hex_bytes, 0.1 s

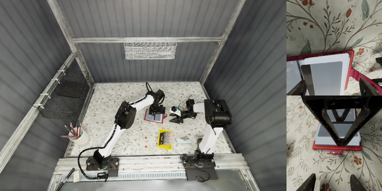R 218 852 469, -80 59 9, 16 6 99, 51. L 119 847 499, 31 95 -6, 94 -32 -15, 82. Camera 876, -1 77 64, 100 1 0

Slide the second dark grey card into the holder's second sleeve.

7FB8078008077FD8067947FD80881386E7FB803241
